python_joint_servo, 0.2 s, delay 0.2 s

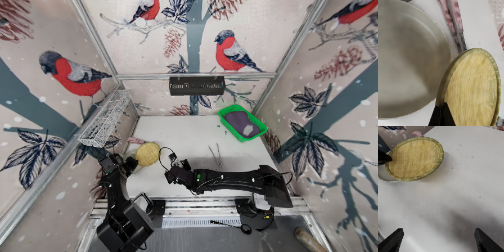R joints 78 105 75 -15 28 32, 177 153 152, 58 51 -63, 60 -79 -9, 94. L joints 43 58 32 -32 31 -19, 234 406 102, 67 -7 -74, 58 -56 58, 6. Camera -52 63 795, 64 0 -77, -1 -100 -1
right.servo_j([1.367, 1.825, 1.308, -0.268, 0.492, 0.551])
right.gripper.move(0.094)
left.servo_j([0.749, 1.017, 0.550, -0.557, 0.539, -0.339])
left.gripper.move(0.006)

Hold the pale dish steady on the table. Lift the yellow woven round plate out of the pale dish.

right.servo_j([1.351, 1.695, 1.205, -0.445, 0.548, 0.713])
right.gripper.move(0.095)
left.servo_j([0.604, 0.971, 0.504, -0.503, 0.447, -0.453])
left.gripper.move(0.000)
